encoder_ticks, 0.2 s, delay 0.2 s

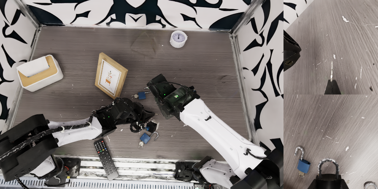R joints 37 86 66 -58 12 96, 264 -150 118, 29 -5 -96, -84 -50 -23, 31. L joints -53 105 44 30 16 55, 231 -97 67, 24 -83 -51, -79 14 -60, 2. Camera 66 -47 777, 34 0 -94, 3 -100 1
2468,3032,2797,1386,2188,3144,31,1440,3240,2553,2394,2233,2670,2

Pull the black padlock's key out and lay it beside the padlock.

2456,3100,2837,1243,2204,3218,0,1441,3307,2536,2463,2258,2675,0
